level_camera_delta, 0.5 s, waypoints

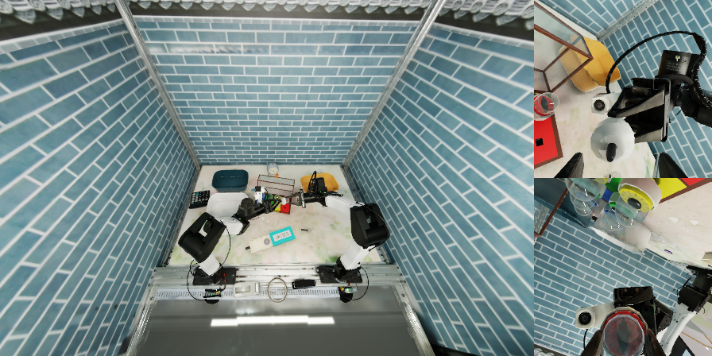R 124 744 448, -95 30 3, 13 48 -87, 30. L 57 721 428, 87 9 49, 33 -84 -43, 55. Camera 891, 1 77 63, 100 -1 0

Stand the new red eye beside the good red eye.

R502501504518492471489 L441522471489511537501
